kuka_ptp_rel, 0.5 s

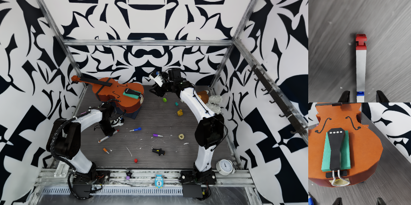R joints 20 108 104 -36 -35 -26, 450 -36 280, 40 76 -51, 89 -46 0, 34. L joints -12 96 57 -52 0 41, 262 249 35, -3 2 -100, -80 -60 2, 27. Camera -137 -39 897, 61 -1 -79, 0 -100 1

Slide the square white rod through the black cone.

R: PTP_REL {A1 0.00, A2 0.12, A3 0.00, A4 0.08, A5 0.00, A6 0.00}
L: PTP_REL {A1 0.27, A2 1.31, A3 -2.44, A4 3.90, A5 0.23, A6 0.26}
L: GRIP(25.6)
